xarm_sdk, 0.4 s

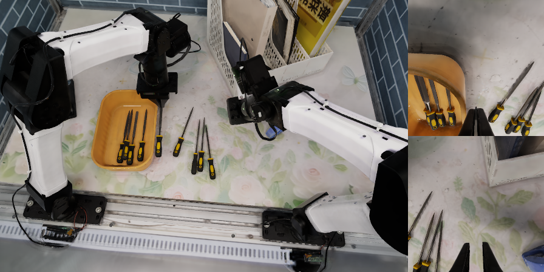R 282 -128 95, 45 21 -87, 30 -95 -8, 16. L 298 91 81, -10 2 -99, 12 -99 -3, 5. Camera -96 -63 710, 43 3 -90, 9 -100 0
right.set_servo_cartesian([282.1, -128.0, 95.4, -175.0, -29.2, 15.0])
right.set_gripper_position(144)
left.set_servo_cartesian([297.5, 91.1, 81.1, -178.1, 5.8, 7.2])
left.set_gripper_position(50)

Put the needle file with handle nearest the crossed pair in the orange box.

right.set_servo_cartesian([233.1, -89.7, 90.8, -178.1, -11.9, 9.2])
right.set_gripper_position(157)
left.set_servo_cartesian([301.8, 127.1, 108.3, -179.7, -0.8, 6.5])
left.set_gripper_position(0)
